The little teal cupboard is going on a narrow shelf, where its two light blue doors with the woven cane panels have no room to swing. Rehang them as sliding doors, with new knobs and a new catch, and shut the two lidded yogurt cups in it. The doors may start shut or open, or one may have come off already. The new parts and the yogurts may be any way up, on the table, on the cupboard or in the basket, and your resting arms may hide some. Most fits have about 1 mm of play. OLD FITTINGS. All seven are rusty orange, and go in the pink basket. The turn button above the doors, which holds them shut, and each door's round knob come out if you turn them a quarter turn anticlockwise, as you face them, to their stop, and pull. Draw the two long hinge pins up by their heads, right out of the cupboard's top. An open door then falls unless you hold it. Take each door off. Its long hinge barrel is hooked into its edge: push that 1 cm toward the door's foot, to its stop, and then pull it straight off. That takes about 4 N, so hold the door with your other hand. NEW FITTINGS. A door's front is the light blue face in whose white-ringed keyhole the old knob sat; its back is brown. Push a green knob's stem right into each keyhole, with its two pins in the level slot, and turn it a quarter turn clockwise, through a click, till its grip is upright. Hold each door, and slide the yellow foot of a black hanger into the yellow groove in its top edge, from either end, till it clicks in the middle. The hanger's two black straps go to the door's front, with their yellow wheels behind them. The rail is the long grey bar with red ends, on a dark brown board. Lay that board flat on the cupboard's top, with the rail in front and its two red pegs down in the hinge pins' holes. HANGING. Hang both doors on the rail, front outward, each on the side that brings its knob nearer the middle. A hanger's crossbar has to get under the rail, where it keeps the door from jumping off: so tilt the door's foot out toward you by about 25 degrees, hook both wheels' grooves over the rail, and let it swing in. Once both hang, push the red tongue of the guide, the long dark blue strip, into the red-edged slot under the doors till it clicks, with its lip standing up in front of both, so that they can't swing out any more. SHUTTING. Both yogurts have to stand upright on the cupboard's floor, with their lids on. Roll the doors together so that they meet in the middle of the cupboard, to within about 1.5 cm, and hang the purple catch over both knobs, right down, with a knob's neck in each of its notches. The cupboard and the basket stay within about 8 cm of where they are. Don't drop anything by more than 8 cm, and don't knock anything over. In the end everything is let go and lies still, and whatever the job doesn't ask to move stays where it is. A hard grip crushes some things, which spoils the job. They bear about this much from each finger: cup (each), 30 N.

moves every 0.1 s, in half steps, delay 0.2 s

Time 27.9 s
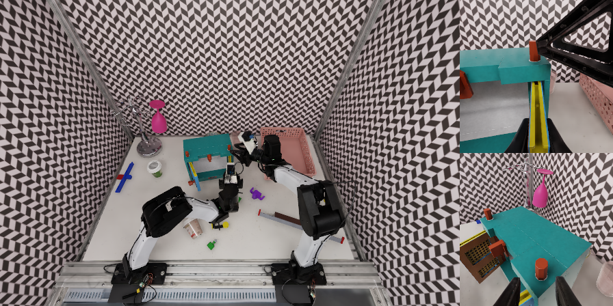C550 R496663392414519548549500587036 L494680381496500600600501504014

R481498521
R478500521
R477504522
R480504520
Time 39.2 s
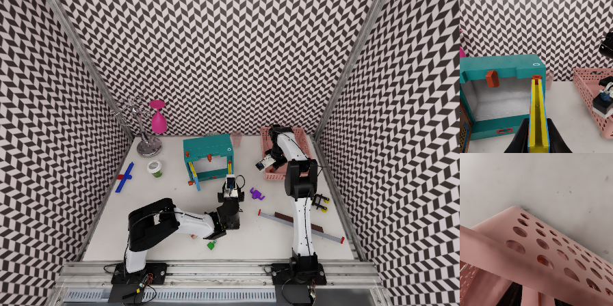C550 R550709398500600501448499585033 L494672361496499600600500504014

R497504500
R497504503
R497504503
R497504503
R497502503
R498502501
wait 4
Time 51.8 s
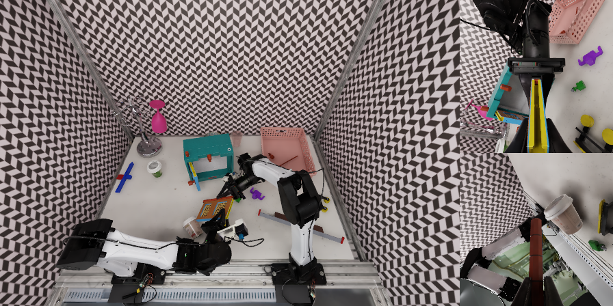C550 R481683340416532456547583471014 L490672323528519594548582469014

R491516502503498497500 L535474489495510485490
R493514504 L531478490497508487490
R494514502502498499500 L529480491497506490490
R493512501 L525482492498506491490
R494512502 L525482492498506491490
R493512504 L528482492497506490490
R493512504 L528482492497506490490
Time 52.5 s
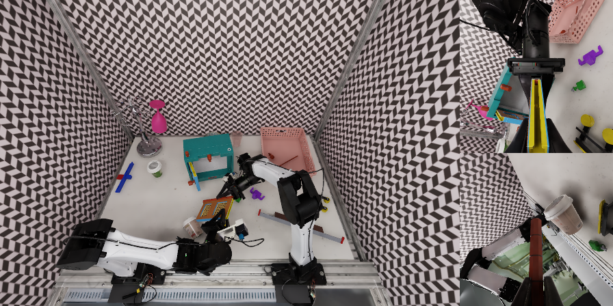C550 R481683340416532456547583471014 L489672323527519594548582469014

R493512504 L528482492497506490490
R494512502 L528482492497508490490
R495512504 L529482491497508490490
R497512503 L526480491497506490490
R496512501 L525480492497506487490
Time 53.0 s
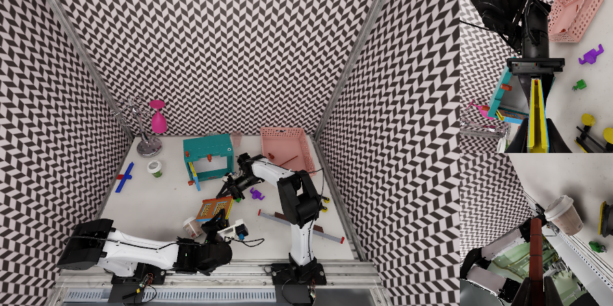C550 R481683340416532456547584472014 L489672323527519594547583470014

R497508500 L525478492497506484490
R497508500 L522476492497506484490
R498508501 L522476492497506484490
R498508501 L522476492497508484490
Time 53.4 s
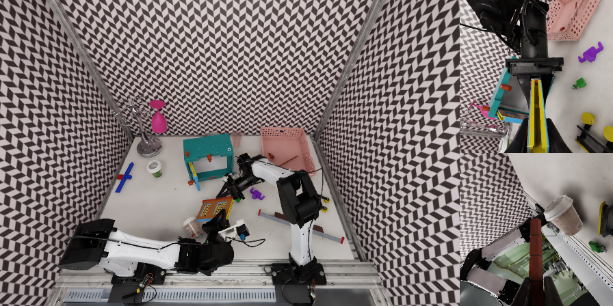C550 R481683340416532456547584471014 L490673323526520594545584470014

R497510500 L522476492497508484490
R497510500 L522478492497508484490
R498508501 L522478492497508484490
R498508501 L522478492497506484490
R498510501 L522478492497506484490
R498510501 L522478492497508484490
R497510503 L522478492497508484490
R497510503 L522480492497508484490
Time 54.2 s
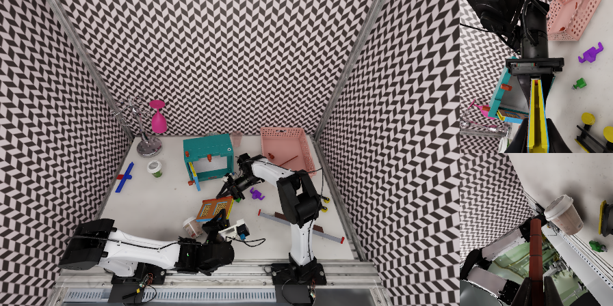C550 R481683340416531456547584471014 L490673323526520594545584470014

R497510503 L522480492497508484490
R497510503 L522480492497508484490
R497510503 L522480492497508484490
R497510503 L522480492497508484490
R497510503 L520480493497508484490
R501510510502502499490 L518484490498506488490
R503512519503504500490 L511490488499506493490
R505512525504504499490 L508492488499504496490
R506514532507504499490 L505492485
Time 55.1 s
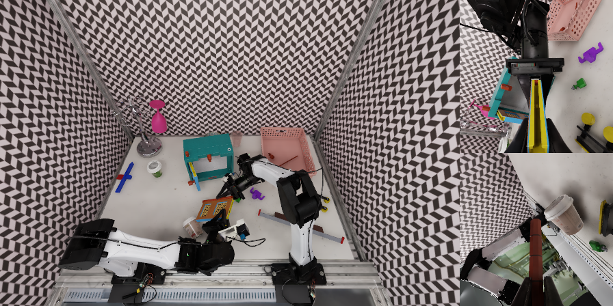C550 R481683340416531456547583471014 L490673323526520594545584470014

R508514530507504499490 L505492485
R508512530510504499490 L503492485500502497490
R508510530512504498490 L501492483
R509508532510504499490 L500492482503502500490
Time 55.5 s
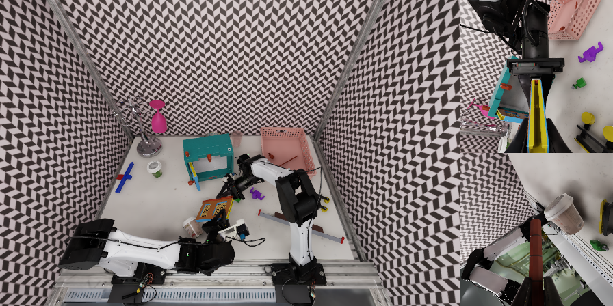C550 R481683340416530455546583469014 L490673323526521594546584469014

R509508535510504499490 L496492480
R510508536510504499490 L496492477
R510508536510504499490 L496492477
R511508538508504501490 L496490477
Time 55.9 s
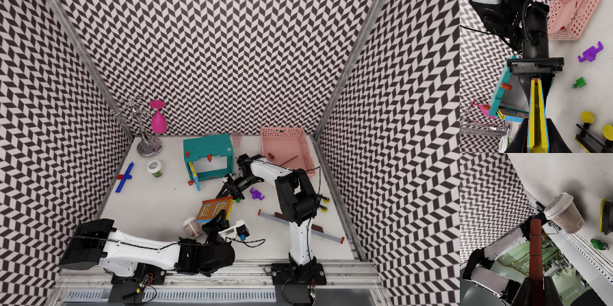C550 R481683340416530454547582468014 L489673322525520595545584470014

R511506538510504502490 L496492477
R511506535510504502490 L496490480
R509504529510504502490 L497490484
R508502528511504501490 L497490487
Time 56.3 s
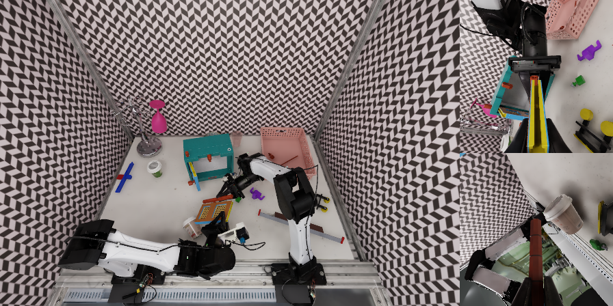C550 R481684342416529454547582467014 L489673321525520595544585470014

R506502529511504501490 L497490490
R506502529511504501490 L497492490
R505504525510504502490 L497492490
R508502506 L480500504503494503490
